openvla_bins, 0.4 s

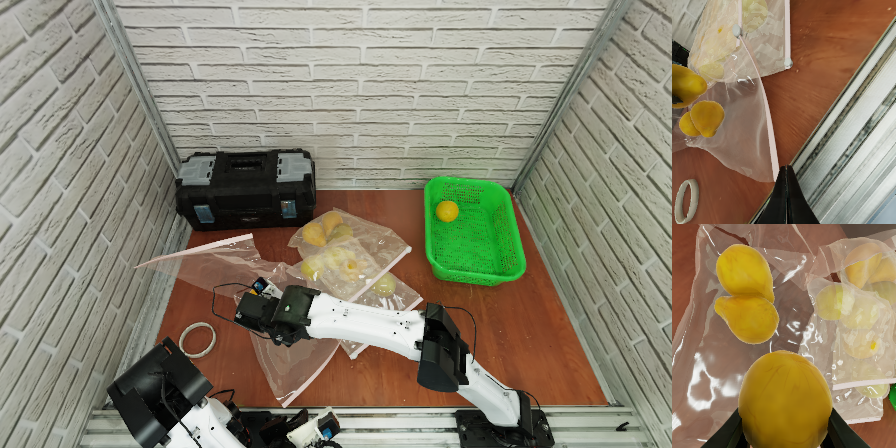R -90 211 807, -2 12 99, 68 -73 11, 48. L -71 401 718, 26 -18 95, 56 83 1, 0. Camera 883, 0 -63 -78

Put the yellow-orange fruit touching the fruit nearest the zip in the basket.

136 115 122 129 129 137 122 128 128 128 128 128 128 0
